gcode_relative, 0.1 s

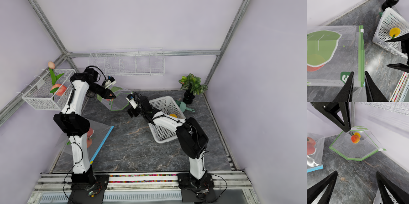R 426 88 173, 61 67 -42, 77 -63 10, 90. L 482 220 213, 22 -54 -82, -68 -68 26, 21. Camera -52 -61 791, 64 -1 -77, -2 -100 0

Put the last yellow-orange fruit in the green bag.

T1 G91 G1 X-4.4 Y-18.6 Z-0.2 A-4.6 B1.4 C1.7 S90.4
T2 G91 G1 X0.0 Y0.0 Z0.0 A0.0 B0.0 C0.0 S16.0
